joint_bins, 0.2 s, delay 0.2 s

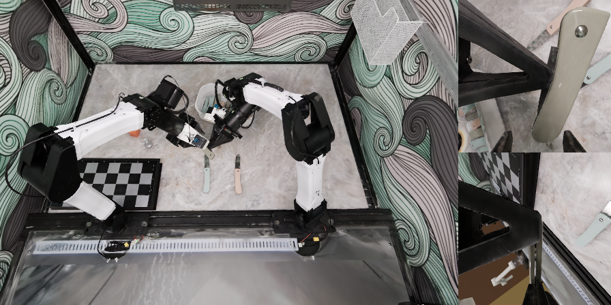R joints 31 115 88 -74 -57 5, 219 -3 151, -53 66 -53, 8 -58 -81, 1. L joints -33 90 63 -39 26 92, 257 45 135, 7 -57 -82, -73 53 -43, 44. Camera -174 -45 847, 47 -2 -88, -1 -100 1

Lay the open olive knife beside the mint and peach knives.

128 128 128 128 128 128 0 128 128 128 128 128 128 124
